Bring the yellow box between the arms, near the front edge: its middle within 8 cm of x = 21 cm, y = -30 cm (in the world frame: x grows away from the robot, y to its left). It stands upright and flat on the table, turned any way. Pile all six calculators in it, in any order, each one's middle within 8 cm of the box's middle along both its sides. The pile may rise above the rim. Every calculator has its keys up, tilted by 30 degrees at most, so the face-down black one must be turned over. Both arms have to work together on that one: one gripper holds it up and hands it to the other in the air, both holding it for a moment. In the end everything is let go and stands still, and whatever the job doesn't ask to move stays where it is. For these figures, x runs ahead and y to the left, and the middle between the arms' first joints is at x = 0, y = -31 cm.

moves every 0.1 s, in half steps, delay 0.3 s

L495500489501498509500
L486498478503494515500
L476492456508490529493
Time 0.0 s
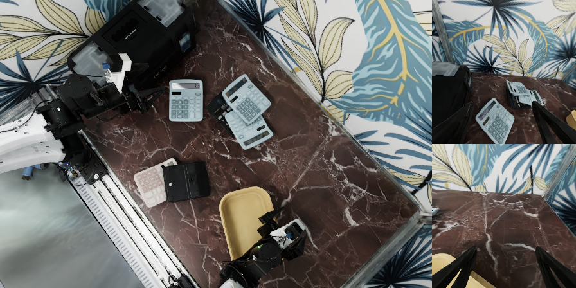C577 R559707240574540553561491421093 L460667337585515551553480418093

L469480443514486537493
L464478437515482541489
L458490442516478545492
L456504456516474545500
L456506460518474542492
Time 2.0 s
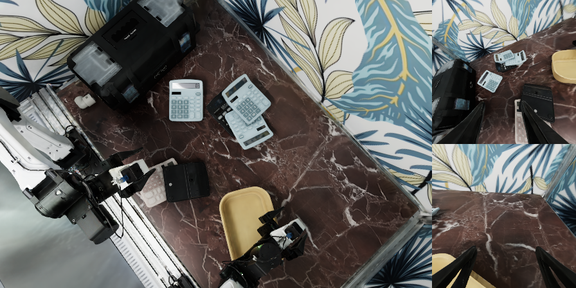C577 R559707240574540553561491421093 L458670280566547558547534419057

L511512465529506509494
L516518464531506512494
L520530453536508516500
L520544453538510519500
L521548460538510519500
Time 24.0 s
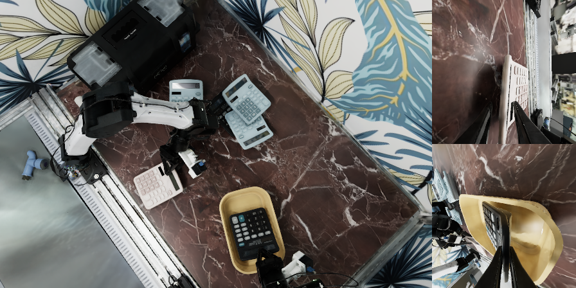C577 R533710219483581556519558421012 L464723278470565430441429461035

R497522492494498499513 L498494497502500496471
R496520491494498499500 L498494497502500496474
R496520491494498499514 L502500503504502492485
R494518492494498499514 L504500505506502491486
R500498483494498499508 L504498505506502491486
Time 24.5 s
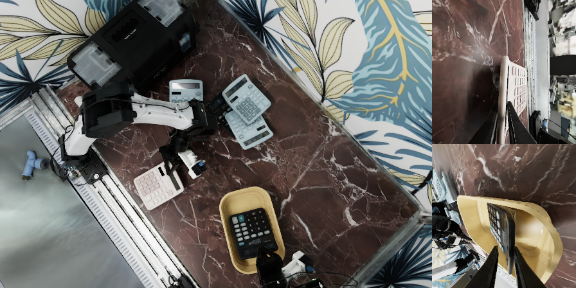C577 R534711219484582556519558421025 L464723277470563428443428461015

R505478476 L504496505506502491490
R508460470493500497500 L504476505505502494490
R511446467492500496500 L504454505505502494490
R505444466483498493500 L511426505504498495490
R497446465471498491500 L517402500503494498490
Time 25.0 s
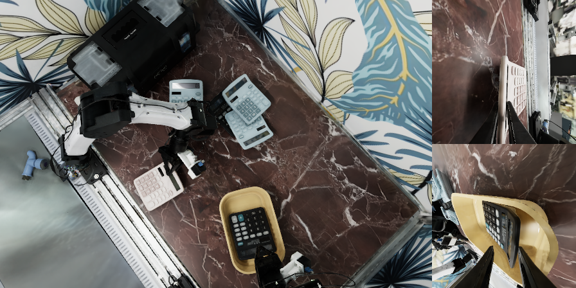C577 R533713217483583554519556420039 L464722277471563428442429460015

R492458471473498493500 L509408496500492503490
R491462470468500493500 L519416489499480508490
R491462467464504494500 L530422481496470515490
R493464470466504495500 L535432480495468514490
R496464471471506494500 L549426472493462510490
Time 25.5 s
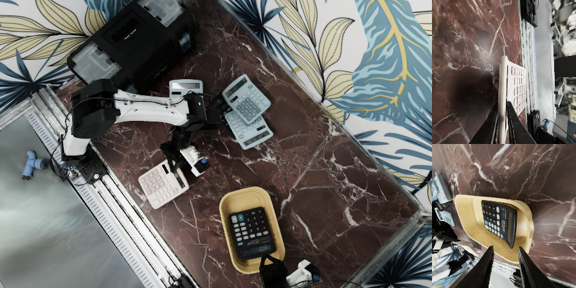C577 R535705212487588545523547415039 L469713278477568431438435456015

R495466469471506494500 L554424469493454510490
R494472475478506496500 L546432472492462506490
R496476481485504496500 L557430469491458501490
R497480485490504497500 L565430468491454501490
R499482491495504496500 L578432461492448499490
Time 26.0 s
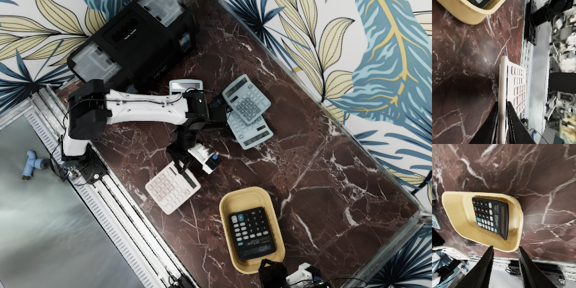C577 R535701209489595529524531408039 L477705276486569429452433444015

R500482493496504495500 L587430457492444496490
R501482494496504495500 L589434456491442494490
R500484497 L587442457490442497490
R500488500 L584458456489442498490
R499496498 L587468457492442499490
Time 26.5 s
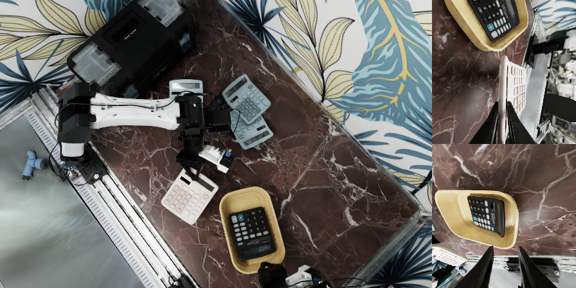C577 R534700207489596525523527407039 L488698270505570429470433432015

L590476460495440496490
L595474464497440492490
L599476466499438488490
L598476471498442487490
L584474483498452484490
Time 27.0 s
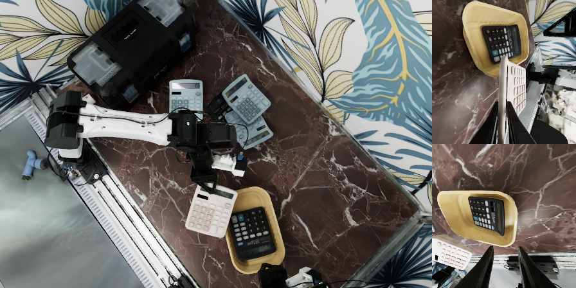C577 R534698207491597524523525406039 L500697261523570433497432427015

L576480489498458484490
L570488494498464487490
L564496493499468488490
L557500491499474488490
L553500494499480488490
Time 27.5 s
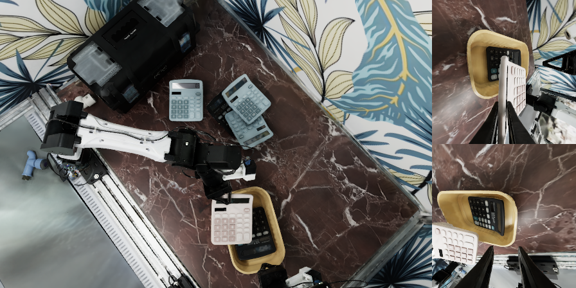C577 R534698207491597524523525406039 L510697255541571443517433428015

L549494496499482488490
L549490496499484486490
L551488495499484486490
L551484493499486486490
L551482493498486484490
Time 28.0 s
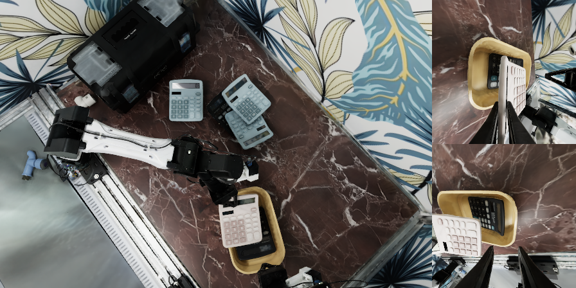C577 R534698207491597524523525406039 L514700253546572449527434430015

L548476495500490483490
L543472498499492481490
L540470498499494481490
L540470498499496481490
L538470497499496481490
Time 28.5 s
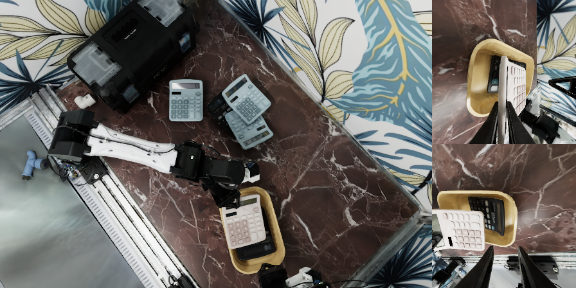C577 R534698207491597524523525406039 L516702252548574452532435431015

L538470497500498483490
L533472498498498484490
L525480497499498488490
L513490498500500493490
L504498499
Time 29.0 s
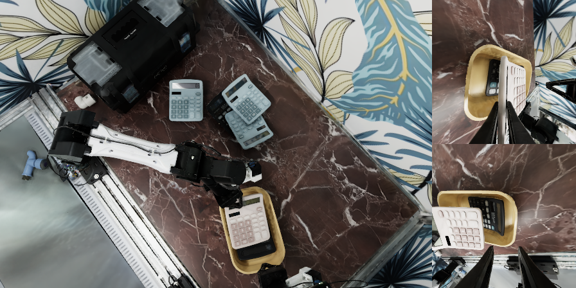C577 R534698207491597524523525406039 L519700252551572453531434432015

hold
hold
hold
R499512498496500498495 L499520498
R502522496492500496495 L498542494500502497490
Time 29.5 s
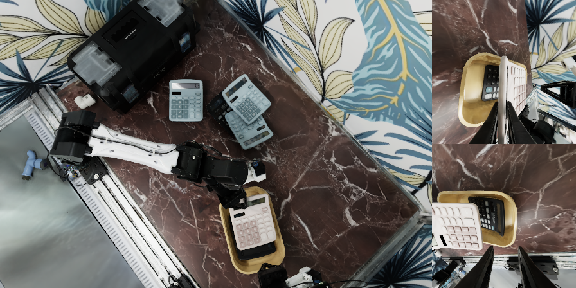C577 R534698207491597524523525406039 L522698252555569453528432432015

R501536492484502495489 L497564492
R503546488480502492492 L490584490
R505546486480502492494 L490578493
R508542484481504491500 L492562496
R509526489485504493500 L497540500
R507516493489504495500 L497530502
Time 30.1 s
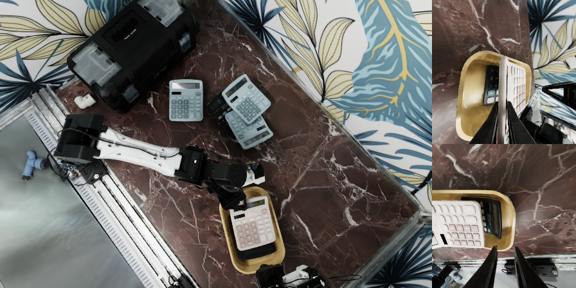C577 R534703206493598519524520405027 L522706251555569453527432432015

R506508495493502497500 L494526502
R504508495494502499500 L490526503
R501508494 L488526504502500503508
R499508496 L486524505
R498508497 L487522502502500503514
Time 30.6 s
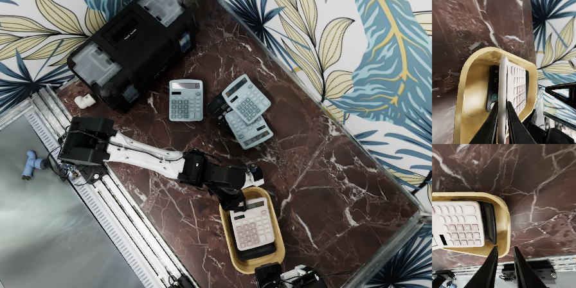C577 R534706206496599514523515404026 L523711250556567452525431432015

R498508497 L487516499501500504509
R498506497 L493504497501500502514
R499504498 L495500496501500502508
L484490505501500504505
L475480516
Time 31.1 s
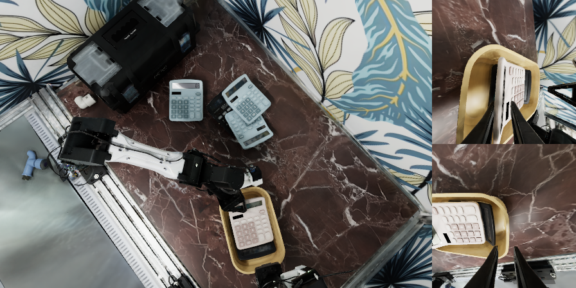C577 R535707205497599512523513403026 L522713250557567453525431432027

L464464529
L454448543504498505500
L457426556505498504500
L463418571508494504500
L464430573509494509500
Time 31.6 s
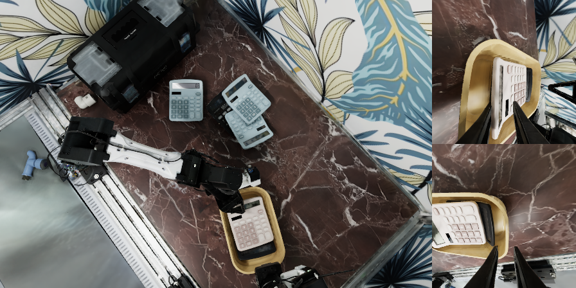C577 R535707205496599512523512403026 L520713250556568453526432432033

L461442575509494513500
L461444575511496515500
L460436578511494515500
L467444556508498511500
L465442555508498511500
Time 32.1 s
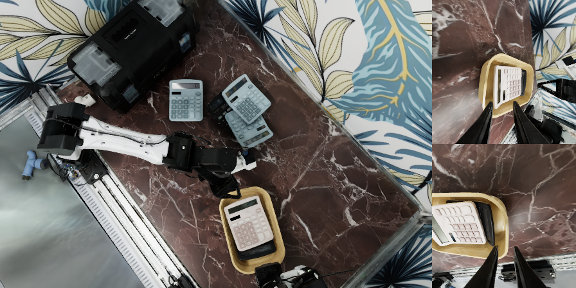C577 R535707205496599512523512403026 L516700262557570458530434431033

L463444559507498513500
L461438573506496515500
L465446557504496512500
L465444557504496512500
L462446557503498515500
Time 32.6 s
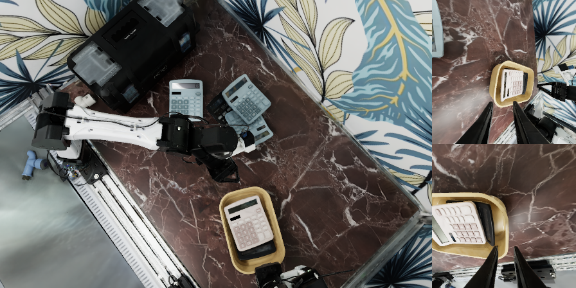C577 R535707205496599512523512403026 L515691273556574463535439429033

L464438570503498515500
L468456558502498513500
L467478561500498520500
L469496559496500525500
L476492572495498524500
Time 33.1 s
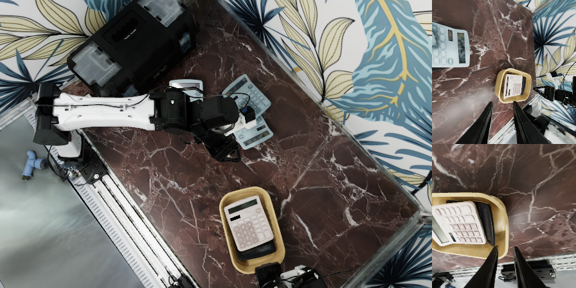C577 R535707205496599512523512403026 L515678286557575468538441429033

L479500587492496523500
L476512586489496523500
L480522581485498521500
L479538574484500519500
L482544570482500516500
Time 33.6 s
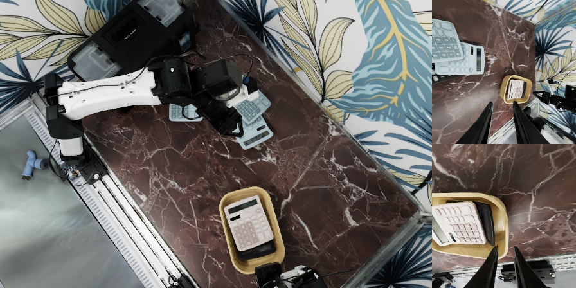C577 R535707205496599512523512403026 L516672301556577470544442431033

L485546568481500511500
L485532541484502509500
L487532539484500505500
L488534541484500502500
L491544556481500501500
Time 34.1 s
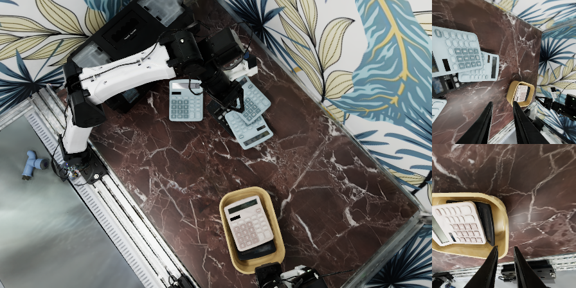C577 R535707205496599512523512403026 L517679319554578467550439438033

L490546547485498503500
L488556548484498505500
L490552544484500499500
L491556553482498496500
L489552540483498500500
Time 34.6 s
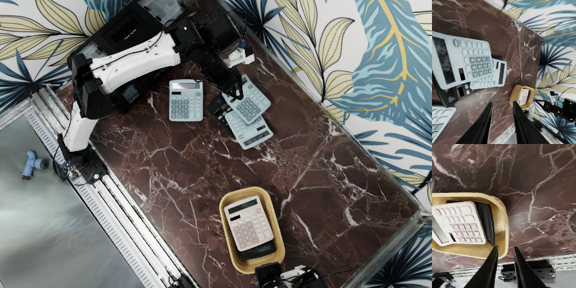C577 R535707205496599512523512403026 L517685330556575464551435443033

L487558547484498502500
L488556545484498499500
L489562553482498496500
L487550539484498499500
L485552538484498499500
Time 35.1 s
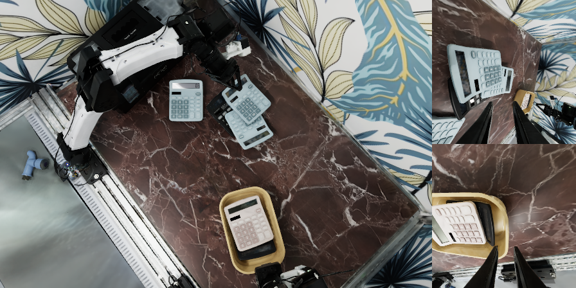C577 R535707205496599512523512403026 L518693340560571462550430449033

L486546528484500499500
L487546527483500497500
L483546527484500499500
L482540523486500501500
L482530516487500502500
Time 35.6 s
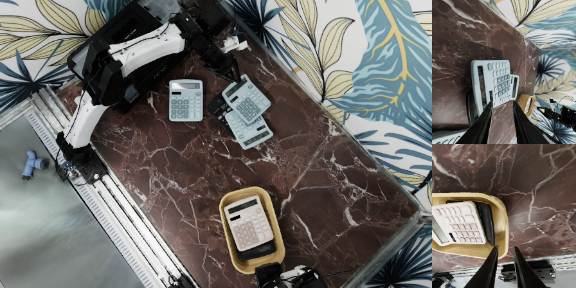C577 R535707205496599512523512403026 L518701350564566461548426453033

L485524511488500501500
L486522508488500501500
L487520509488500501500
L485522511487500502500
L484526512487500502500
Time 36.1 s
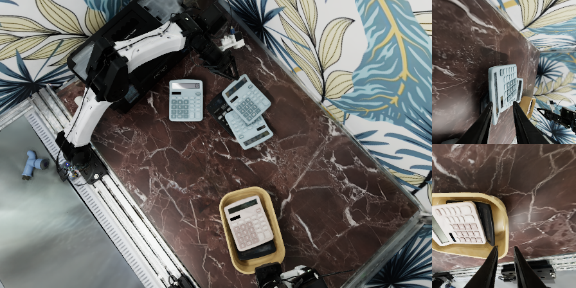C577 R535707205496599512523512403026 L517707355566564460547424456033

L484520509490500503500
L486508505491500501500
L488502501491502501500
L489502498491502501500
L488502497491502501500
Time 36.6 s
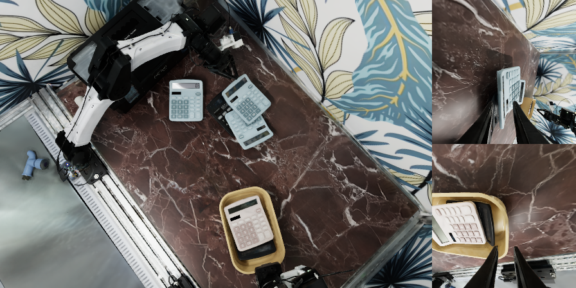C577 R535707205496599512523512403026 L517710357567563460547422458033

L485504496491502504500
L486506498491500504500
L488506497494500505500
L492504496
L496502495
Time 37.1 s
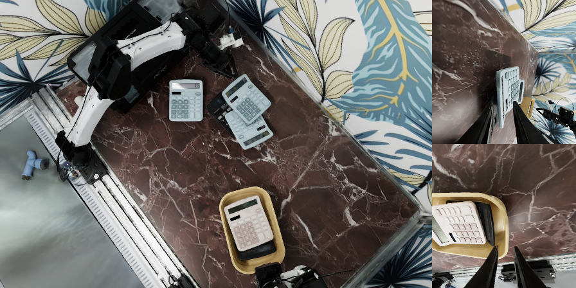C577 R535707205496599512523512403026 L517710357567561458546422459033

L499502496
hold
hold
hold
R501518502
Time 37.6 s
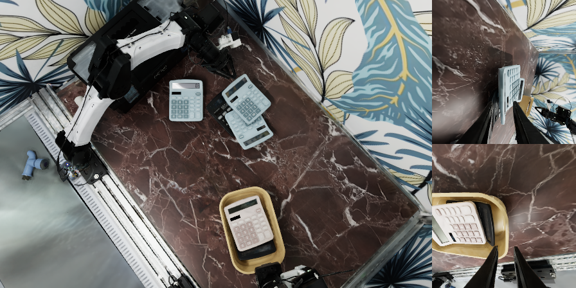C577 R535707205496599512523512403026 L515710357566561457548421461033

R501534504
R498546504
R492552503
R494548505
R496546505
R496536505
R495530504
